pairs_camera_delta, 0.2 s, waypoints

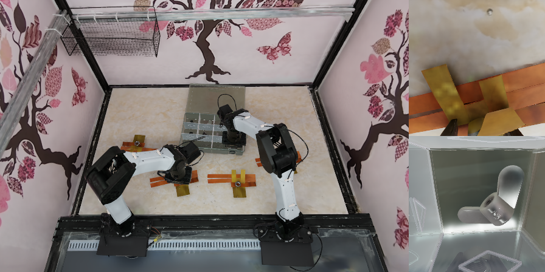R 137 48 1114, 10 47 88, 99 4 -13, 23. L -102 193 1032, 1 49 87, 99 9 -6, 40. Camera 995, -2 -53 -85

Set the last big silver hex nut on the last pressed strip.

R: position x=+0 y=+0 z=+0 grip=-13 | L: position x=+1 y=-2 z=-3 rotation rx=+0.1 ry=+0.5 rz=-0.3 grip=+1
